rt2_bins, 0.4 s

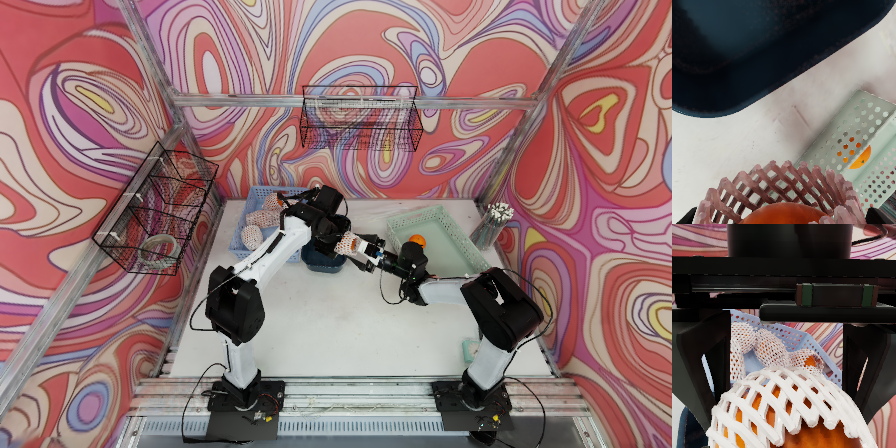R 364 15 196, 47 88 2, 78 -42 46, 64. L 389 51 188, 34 -35 -87, 77 -43 47, 72. Camera -116 64 882, 64 0 -77, 0 -100 0

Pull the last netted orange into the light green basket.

0 131 117 116 122 112 135 91 128 128 128 128 128 128 84
